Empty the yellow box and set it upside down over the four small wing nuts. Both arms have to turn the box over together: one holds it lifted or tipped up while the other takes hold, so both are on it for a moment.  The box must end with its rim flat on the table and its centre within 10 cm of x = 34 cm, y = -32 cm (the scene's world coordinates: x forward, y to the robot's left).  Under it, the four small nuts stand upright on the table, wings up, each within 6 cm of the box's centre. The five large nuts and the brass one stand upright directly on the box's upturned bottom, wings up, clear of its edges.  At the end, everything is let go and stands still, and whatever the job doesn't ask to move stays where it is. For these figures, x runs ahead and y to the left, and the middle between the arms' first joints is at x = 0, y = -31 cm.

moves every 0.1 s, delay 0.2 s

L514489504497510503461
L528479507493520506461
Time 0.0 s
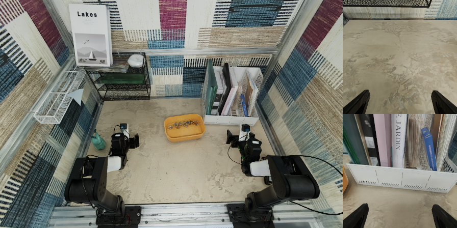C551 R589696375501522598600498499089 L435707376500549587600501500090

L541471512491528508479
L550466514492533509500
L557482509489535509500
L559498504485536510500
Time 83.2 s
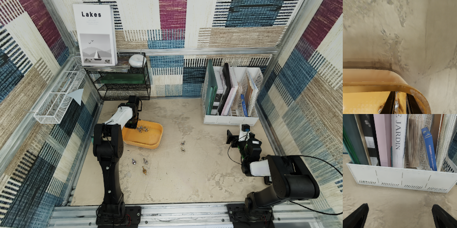C551 R589696375501522598600498499089 L432714399477593528511474596017

L499522497497501500500
L499518497497501500500
L499513498
L500508498
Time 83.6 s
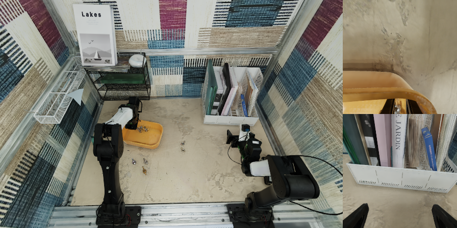C551 R589696375501522598600498499089 L432717399477594527511475596017

L500503499
hold
L501501499499500499495
L501501499499500500495
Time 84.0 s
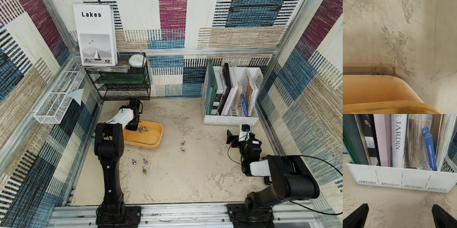C551 R589696375501522598600498499089 L432719399477594526512476596017

L501500499499500500493
L500500499499500500495
L499499499500500500495
L500499500500500500495
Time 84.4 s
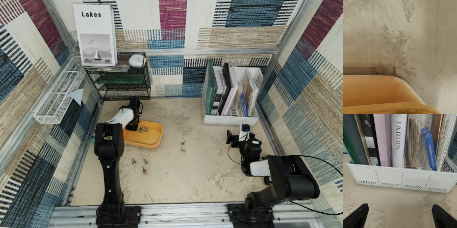C551 R589696375501522598600498499089 L432720399478594526512476596008

L501499500500500500495
hold
hold
hold
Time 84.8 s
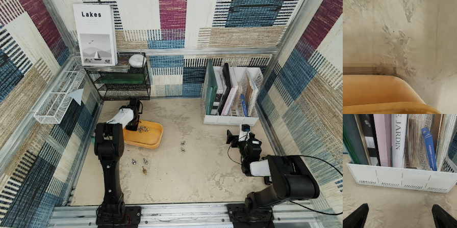C551 R589696375501522598600498499089 L432719398478594525512477596004

L500499500500500500506
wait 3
L500482499
L500465497
L500444495498503500500
L500427493497506501500
L503435469496509502500
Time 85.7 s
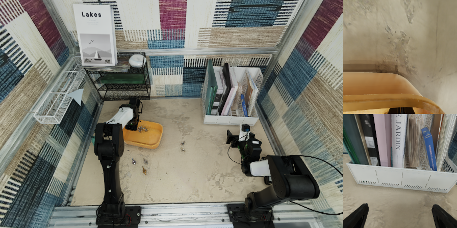C551 R589696375501522598600498499089 L432715398478595523513480597004

L505452444494510502500
L506472422492511503500
L509483422492511503500
L510489427495511502500
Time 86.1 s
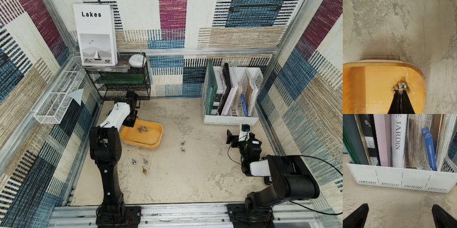C551 R589696375501522598600498499089 L432702390478595521519483597004

L509490431496510502500
L508490432497510502500
L508489434498510502500
L507491432497510502500
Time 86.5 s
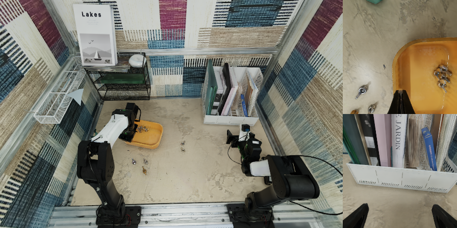C551 R589696375501522598600498499089 L436700364478597513529493595005

L506493430496510503500
L505502432495509503500
L504512434495509503500
L500529453496505503500
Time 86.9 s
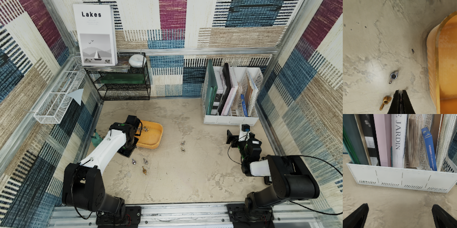C551 R589696375501522598600498499089 L439698343479597512540497592005

L497542472498501503500
L497545492
L500543504505498501500
L501531510507499500500
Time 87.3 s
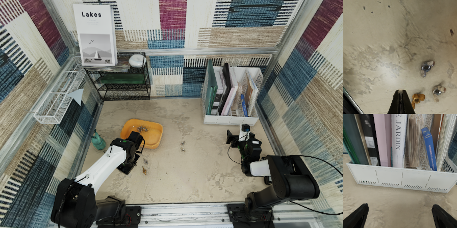C551 R589696375501522598600498499089 L439711325477597504546507588005

L501523512508499500500
L500511511508499500500
L500505508506499501500
L499501505504499501500
